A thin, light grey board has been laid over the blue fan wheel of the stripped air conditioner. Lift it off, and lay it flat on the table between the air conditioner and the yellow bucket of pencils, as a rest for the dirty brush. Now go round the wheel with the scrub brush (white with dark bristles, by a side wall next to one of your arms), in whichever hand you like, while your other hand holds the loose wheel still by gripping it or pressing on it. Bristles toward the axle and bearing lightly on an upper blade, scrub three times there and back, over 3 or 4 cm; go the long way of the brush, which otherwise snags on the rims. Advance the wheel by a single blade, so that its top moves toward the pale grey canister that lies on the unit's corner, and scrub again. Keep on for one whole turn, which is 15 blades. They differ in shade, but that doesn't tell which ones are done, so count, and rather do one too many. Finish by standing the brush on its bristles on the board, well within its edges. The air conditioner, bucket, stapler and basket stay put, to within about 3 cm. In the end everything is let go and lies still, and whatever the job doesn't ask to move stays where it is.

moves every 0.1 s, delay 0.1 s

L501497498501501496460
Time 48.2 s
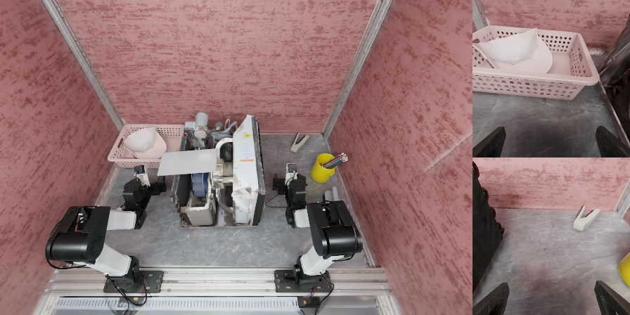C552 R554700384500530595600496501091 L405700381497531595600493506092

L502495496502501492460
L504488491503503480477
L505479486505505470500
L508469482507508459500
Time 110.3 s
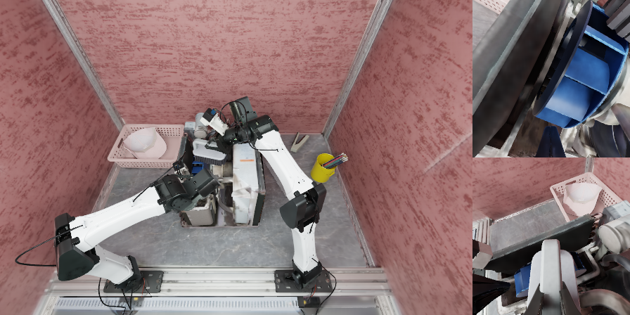C552 R472643376419556515530518594016 L462672348494577564589475538000

R500493501 L501502510499497500500
R499503501 L502504513499496500500
R499517501495500498490 L502500515500496499500
R499518502495500497490 L501496516501496498500
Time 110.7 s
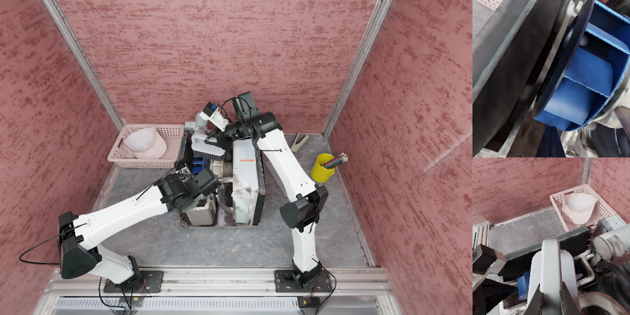C552 R472637375417553518530514594016 L462673350491577563589478540000

R498518502495500498490 L502489516502496496500
R498514502496500498490 L503484517503496495500
R499514502496500498490 L503484518503495495500
R499512502497500498490 L502485519503495495500
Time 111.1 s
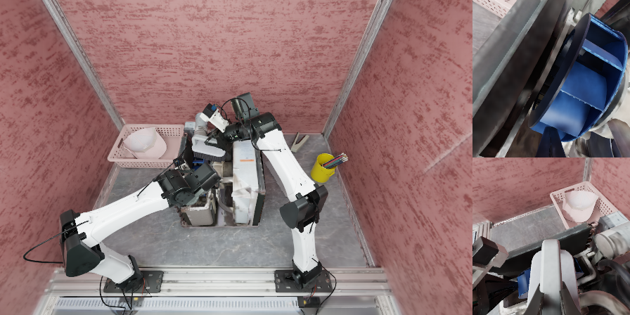C552 R472638376418554517530515594016 L462670353492576564587474542000

R499510501497500499490 L501489517502495496500
R499507500 L500493515502496497500
R500503500 L501496511501497498500
L501498509
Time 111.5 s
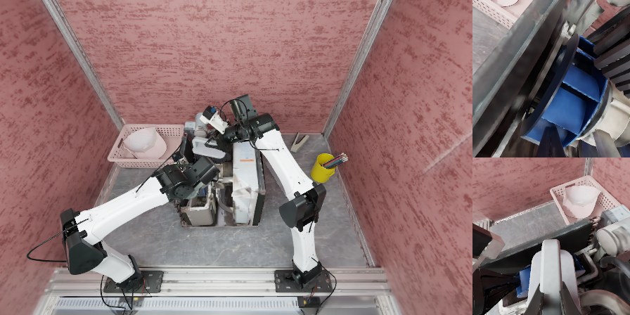C552 R472641376419556516530517594015 L462667356492575565585471544000

R500498500 L502498508
R500498500 L502498508
R500498500 L502498507
R499498500 L502498507
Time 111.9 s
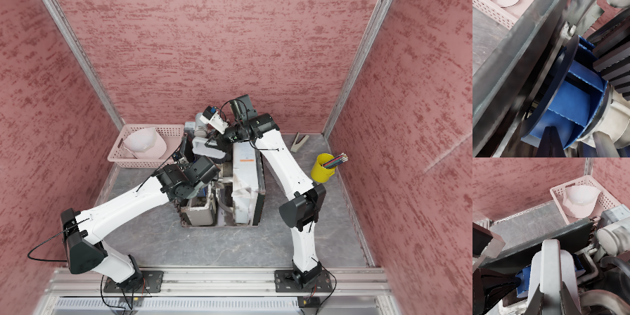C552 R472641376419556516530517594015 L462667357492575566585471544000

R499498500 L501498506
R499498500 L501499503
R500498500
R500498500
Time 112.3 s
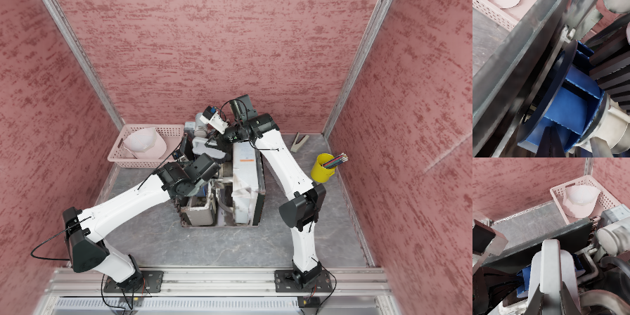C552 R472641376419556516530517594015 L462667358491575566584470545000

R500497500
R500497500
R500498500
hold
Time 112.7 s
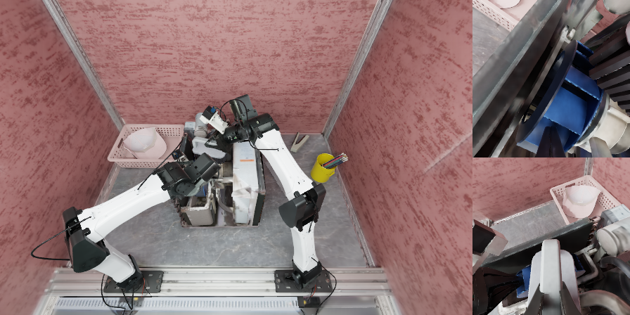C552 R472641376419556516530517594015 L462667358491575566584470546000

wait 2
L501498498500501499500
L500495495501502499500
L500492492501502498500
L500489489502503497500
L498487487502503497500
L498487483502504496500
L498498478500506499500
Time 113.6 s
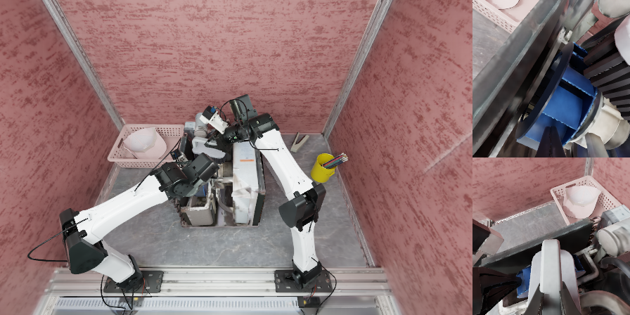C552 R472641376418556516530517594015 L463664357494573568583466544000

L498511474498507503500
L499524475495507506500
L499531479494506509500
L498522486495504506500
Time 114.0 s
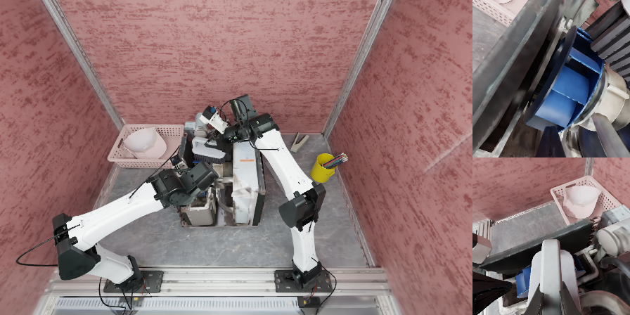C552 R472641376418556516530517594015 L463667351495575566587470540000

L498513491497502504500
L499507494498502502500
L499506494
L499506494
L499506494
L498506495
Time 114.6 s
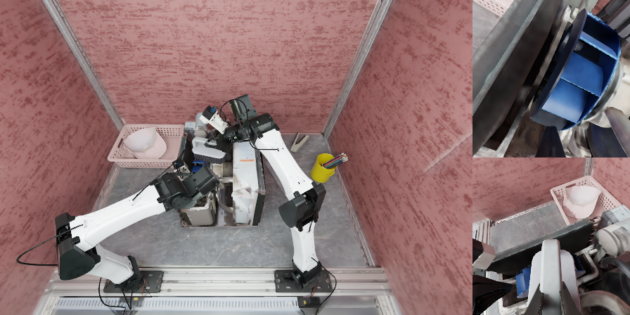C552 R472641376418556516530517594015 L463671349494576564588474539000

L498504496
L499501497
L500499498
L500498499
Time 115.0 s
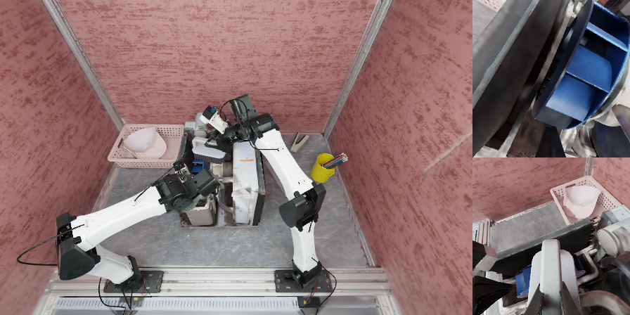C552 R472641376418556516530517594015 L462672348494577564589475539000

L499498499
L499498499
L499498500
L499498500
hold
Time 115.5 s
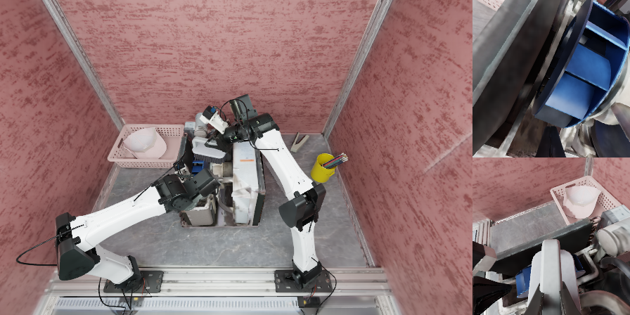C552 R472641376418556516530517594015 L462672348494577563589475539000

hold
R499499500497500501490 L499499504501499500500
R499499500495500502490 L499500508501497500500
R499499500495500502490 L500501511500496500500
R498504500495500501490 L501503513500496501500
R498509500494500499490 L501501516500495500500
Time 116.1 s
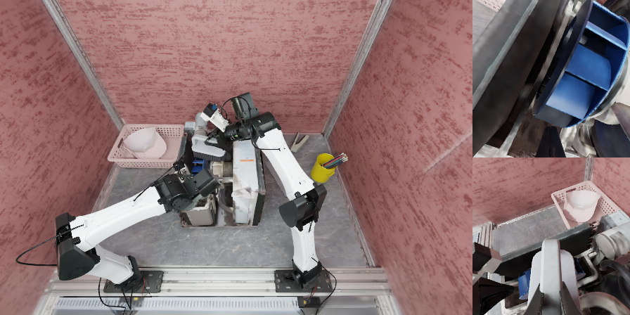C552 R472638376417553516529518594015 L462672349494577563589475539000

R498510500495500499490 L501500517501495500500
R498510501495500498490 L501494517502495498500
R499509500496500498490 L501490518503495497500
R499506500 L501489519503495497500
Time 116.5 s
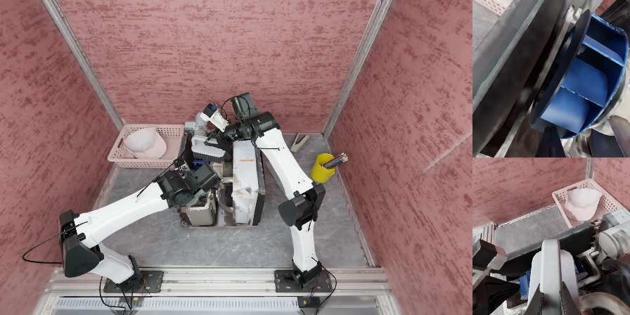C552 R471640376417554514529521593015 L462670352493577564587474542000

R500503499 L501490519503495497500
L501493518502495498500
R500498499 L501496515502496499500
R500498499 L502498512501497499500
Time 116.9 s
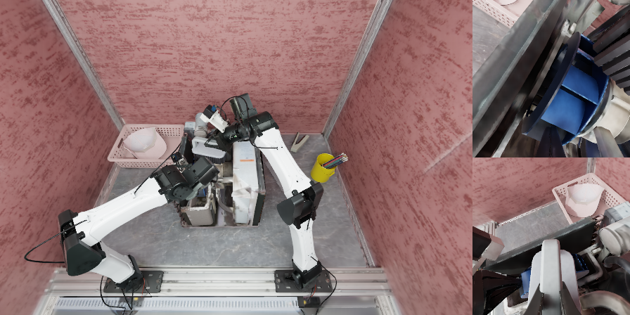C552 R472641376418555513530522593015 L462667356493575565585470544000

R500498499 L501501509
R500498500 L502501508
L502502507
L502502507
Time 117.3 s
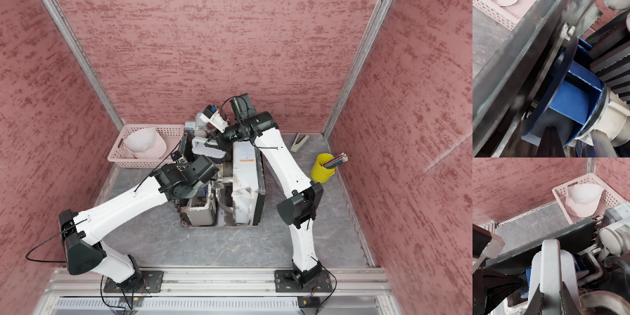C552 R472641376418555513530522593015 L462666356493575566584470544000

L502502507
L501502506
L500502505
L500501503
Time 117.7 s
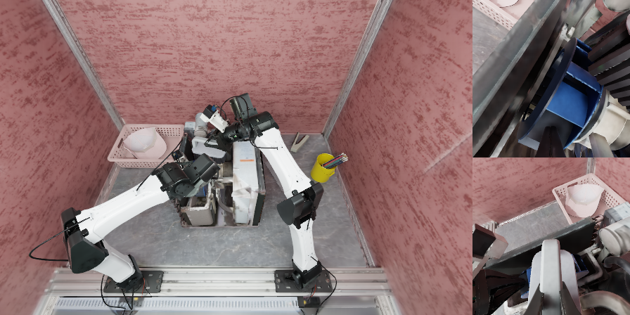C552 R472641376418555513530522593015 L462667358492575565584470545000

hold
L501498501
L501498501
L501498501
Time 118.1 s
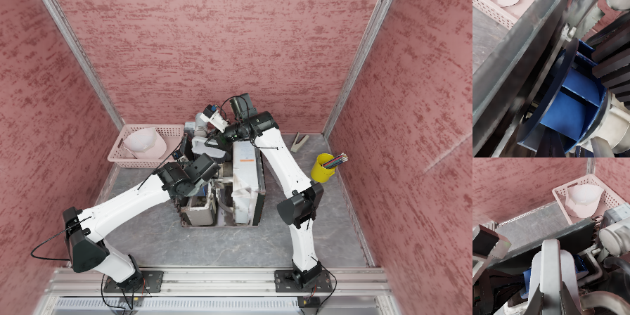C552 R472641376418555513530522593015 L462667358491575565584470545000

hold
L500496498
R500500500499500501490 L500494495502501499500
L500492492502502498500
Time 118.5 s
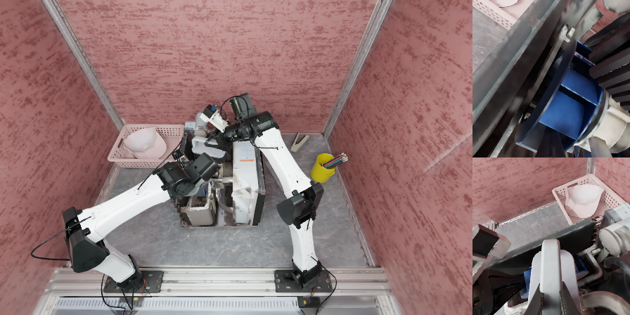C552 R472641376418555513530522593015 L463667358492575566584470545000

L499490489502502498500
L498488486503503497500
L498489483503504497500
L497500478500505500500
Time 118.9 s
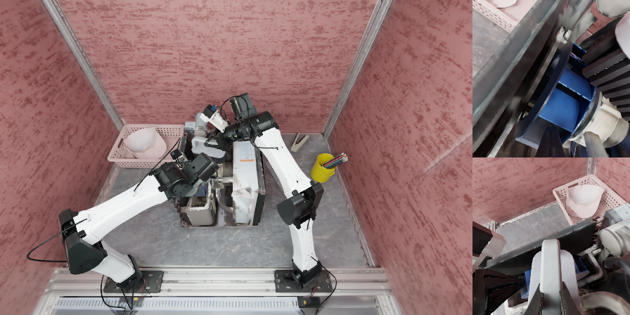C552 R471641376417555513529522593015 L463664357495574567583466544000

L497511475498506503500
L498525475495506507500
L498533477494506510500
L498526488495503508500
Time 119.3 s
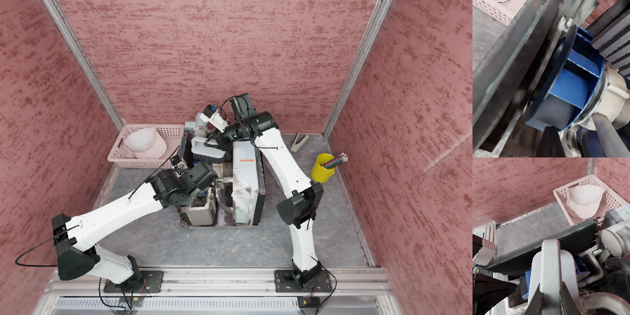C552 R471641376417555512529523593015 L463667351496575566587470540000

L497518497496500506500
L498512504498498505500
L498511506498498504500
L498504508499497502500
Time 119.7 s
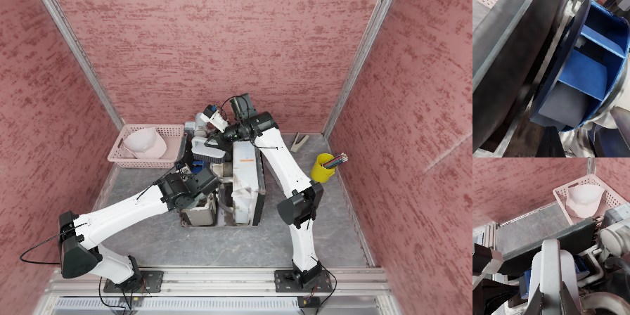C552 R471641376417555512529523593015 L463674350492578563589477540000

L497495511501497500500
L498488512502497498500
L498486511503497497500
L497486512503496497500
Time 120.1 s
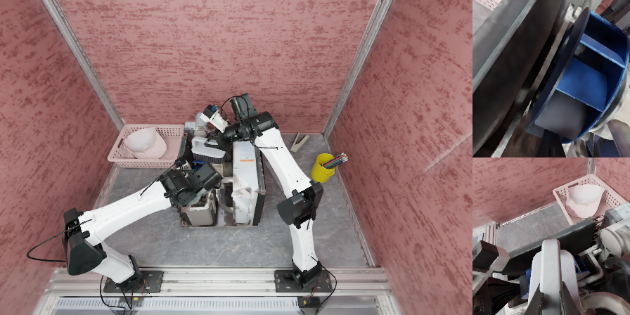C552 R471641376417555512529523593015 L463671354492577564586473543000

L497488513503496498500
L497494512501496499500
L497499512500497501500
L496505509499497502500
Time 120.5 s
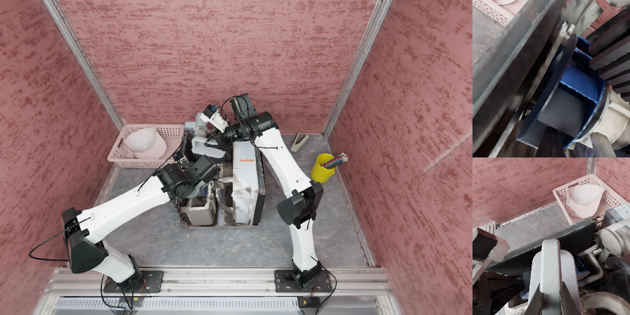C552 R471641376417555512529523593015 L463667358492575565584470545000

L496509507498498503500
L496511504498498504500
L497511502498499504500
L497511502498499504500
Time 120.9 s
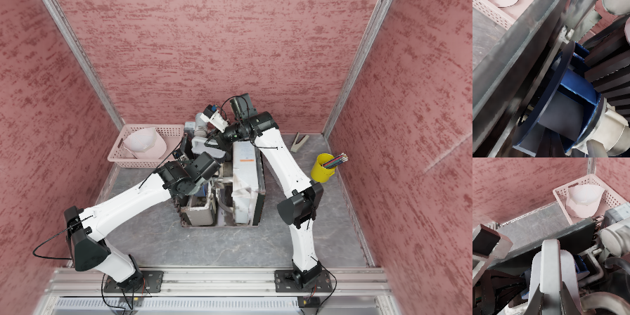C552 R471641376417555512529523593015 L463667359492575566583469546000

L496511501498499504500
L496511501498499504500
L496511501498499504500
L497511501498499503500
L497511501498499503500
L497511501498499504500
L497511501498499503500
L497511501498499503500
L497511501498499503500
L497511501498499503500
L497511501498499503500
R500507498 L497512500497499504500
R500515497 L496514498497500504500
R499518497 L496513498497500504500
R497513500 L496514498497500504500
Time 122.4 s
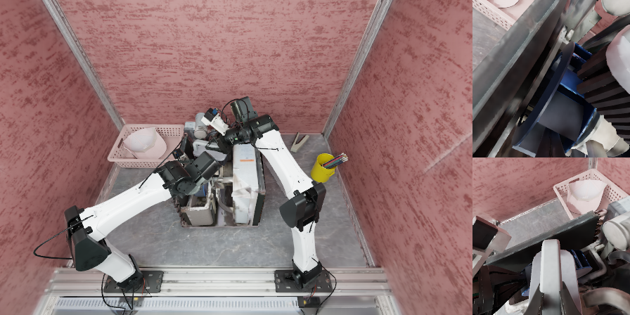C552 R472644375418556512530525592015 L463667359491575566583469546000

R486508505 L496514498497500504500
R476508509 L496514498497500504500
R469509513 L496514498497500504500
R463511515 L496514498497500504500
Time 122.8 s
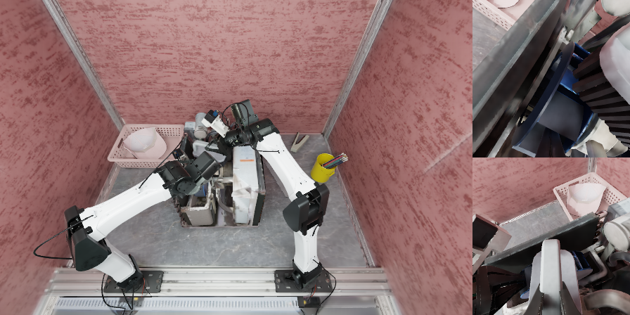C552 R471644375416553513529523593015 L463667359491575566583469546000

R481512510 L496514498497500504500
R502511504499502497490 L496514498497500504500
R519509499499502497490 L496514498497500504500
R527506495 L496514498497500504500
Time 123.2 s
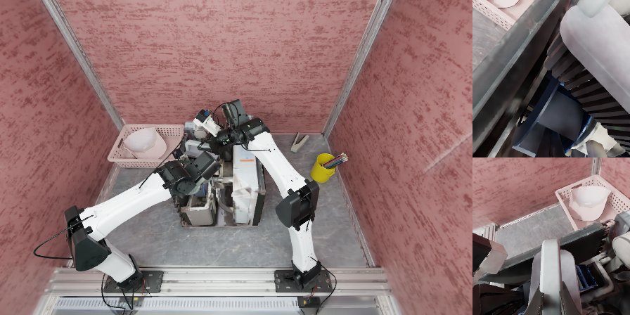C552 R465645376416553512528523593015 L463667359491575566583469546000

R513507499 L496514498497500504500
R492508504 L496514498497500504500
R474509508 L496514498497500504500
R465510511 L496514498497500504500
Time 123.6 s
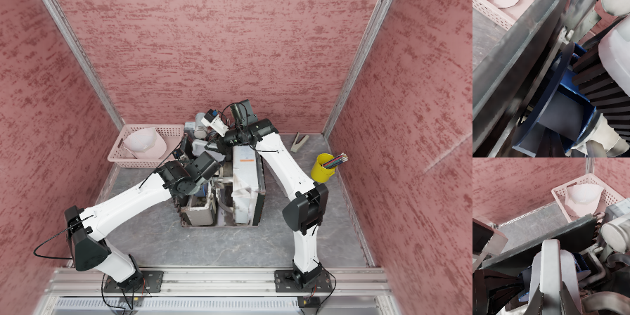C552 R470644376416553514530523593015 L463667359491575566583469546000

R482514506498500497490 L496514498497500504500
R503516501496501496490 L496514498497500504500
R520514497496502496490 L496514498497500504500
R529508494498502497490 L496514498497500504500
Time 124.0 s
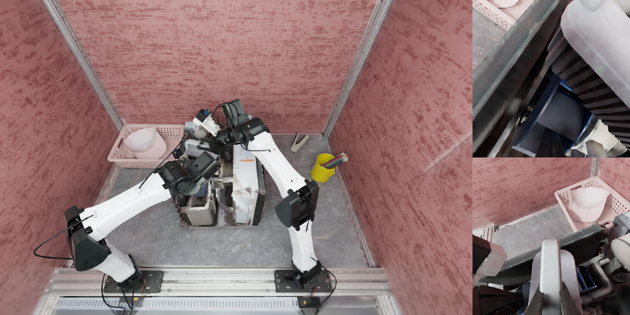C552 R465645376416553512528523593015 L463667359491575566583469546000

R513507497 L496514498497500504500
R492508502 L496514498497500504500
R474509507 L496514498497500504500
R465511510 L496514498497500504500
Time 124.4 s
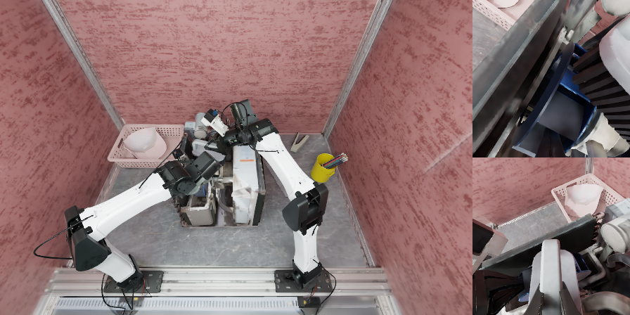C552 R470644376416553514530523593015 L463667359491575566583469546000

R482514507498499497490 L496514498497500504500
R503515502497501497490 L496514498497500504500
R520514497497501496490 L496514498497500504500
R528510494498501497490 L496514498497500504500
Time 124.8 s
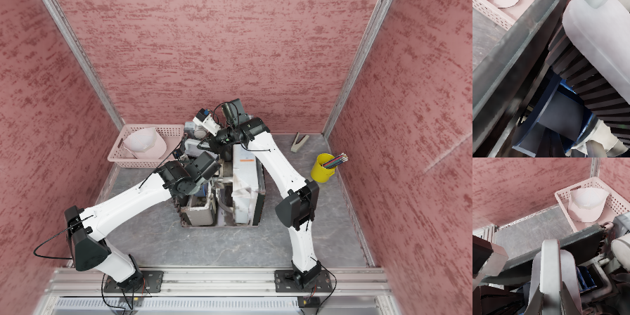C552 R465645376416553512528523593015 L463667359491575566583469546000

R522494497 L496514498497500504500
R512482500 L496514498497500504500
R501484501 L497510498498500503500
R497497500 L498506497499500502500
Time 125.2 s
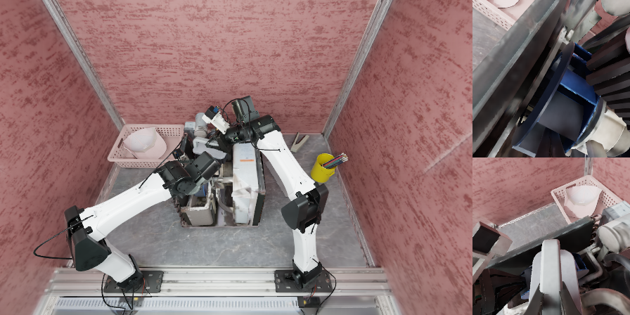C552 R472639376416552516531521593015 L463667359491575566583469546000

R498519500495498496490 L498503496499501501500
R497524502494499496490 L499500495500501500500
R496522504496499497490 L499500495
R496520504496499497490 L499501495
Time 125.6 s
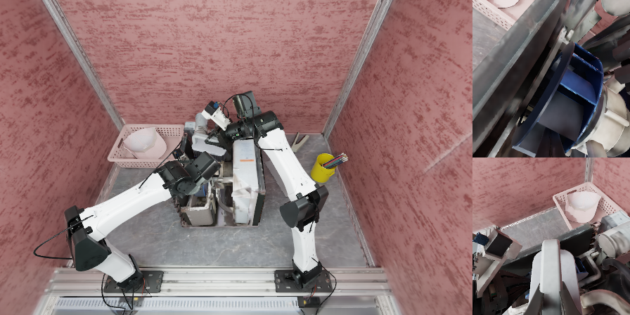C552 R473636375416552515530521593015 L463667359491575566583469546000

R496515504498499498490 L499501495
R497510503 L499501495
R498503501 L499501495
L498501495
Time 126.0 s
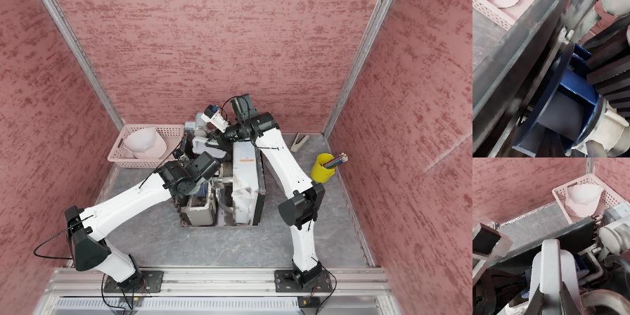C552 R472641376417555513530523592015 L463667359491575566583469546000

L499501495
L498500496
L499499497
L499498498
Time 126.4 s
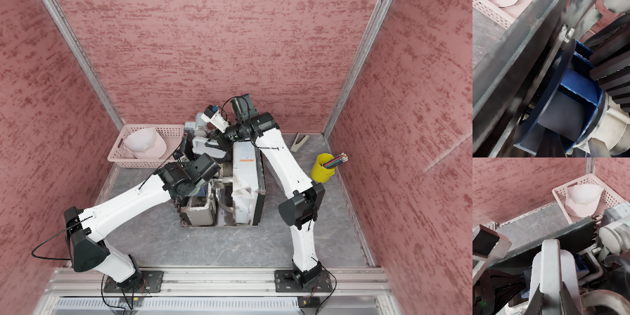C552 R472641376417555513530523593015 L463667359492575566584469545000

L499498498
L498498499
L498498499
L499498499
L499498499
L500498499
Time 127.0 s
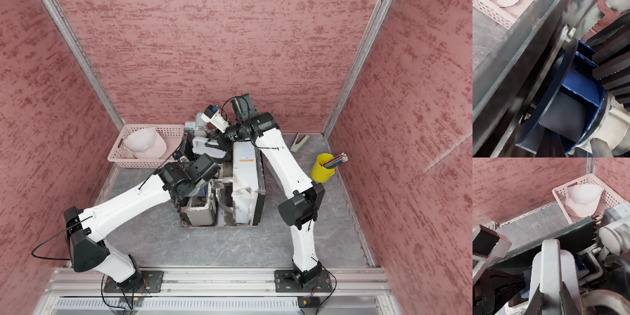C552 R472641376417555513530523593015 L462668358491575565584470546000

L501497500
L501498500
L501498501
hold
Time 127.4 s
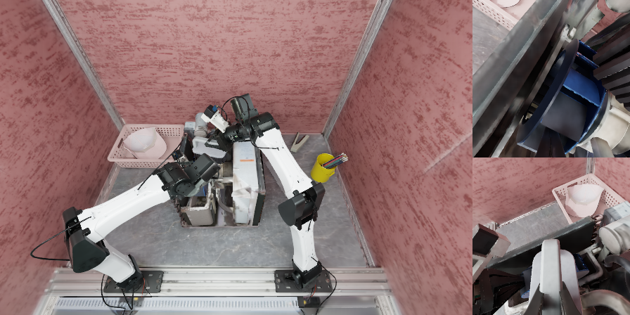C552 R472641376417555513530523593015 L462667358491575565584470546000

hold
R499499500499500500490 L501496498
R499499500498500501490 L501494496501501498500
L501491493502502498500
R500504499497500500490 L500489491502502497500
R499504498497500500490 L501491489502503498500
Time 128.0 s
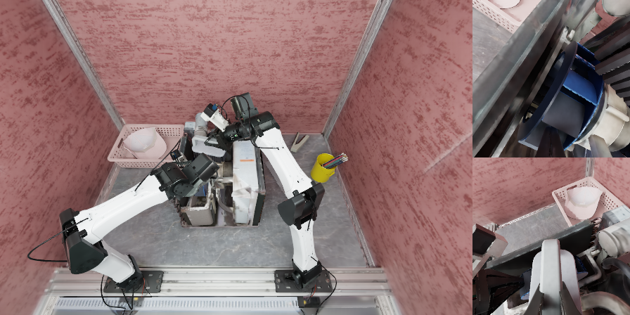C552 R472640377417554514530522593015 L462665357493574567583468545000

R500504498497500500490 L501495488501503498500
R500504499497500500490 L501506484499505501500
R500504499 L501515480497506504500
R500504499 L502526480495506507500
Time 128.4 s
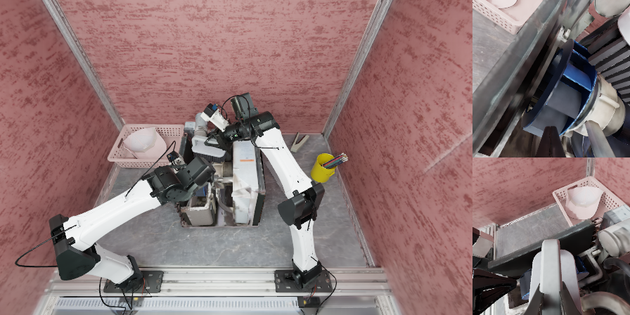C552 R472640376417554513530523593015 L462664353496574568584466541000

R500503499 L503532483494505509500
L502528493495502508500
L502520502496500506500
L503514509497498504500
